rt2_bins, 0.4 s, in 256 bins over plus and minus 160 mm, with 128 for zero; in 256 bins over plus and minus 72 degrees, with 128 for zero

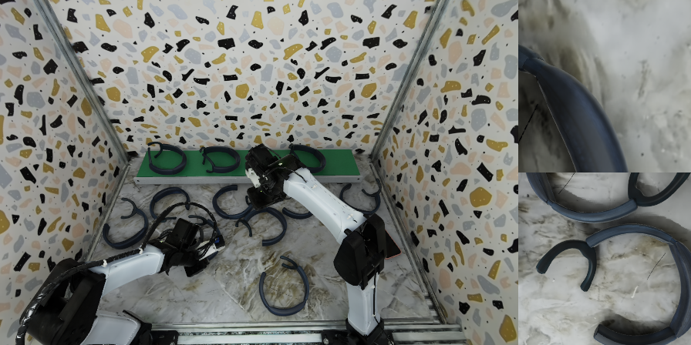R 353 -31 193, 28 22 -94, 48 -87 -6, 40. L 243 158 19, 31 -32 -89, -89 -43 -15, 20. Camera -144 -25 876, 68 0 -74, -1 -100 0

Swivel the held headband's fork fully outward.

0 123 152 152 127 128 136 146 128 129 128 128 128 128 255
